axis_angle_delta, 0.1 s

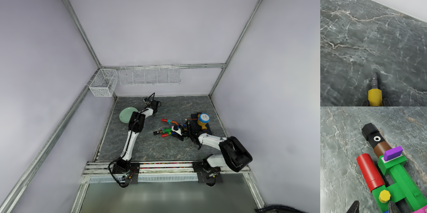R 237 -68 72, 23 82 -52, 97 -26 2, 29. L 591 189 14, 68 52 -51, 61 -80 0, 12. Camera -108 38 889, 62 0 -78, -2 -100 -1

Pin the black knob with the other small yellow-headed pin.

right position: 0.0 0.0 0.0; rotation: 0.84 -0.18 0.51 0.1; gripper: 3.0
left position: -0.4 -0.2 1.6; rotation: -0.44 0.83 -0.34 1.8; gripper: 0.0
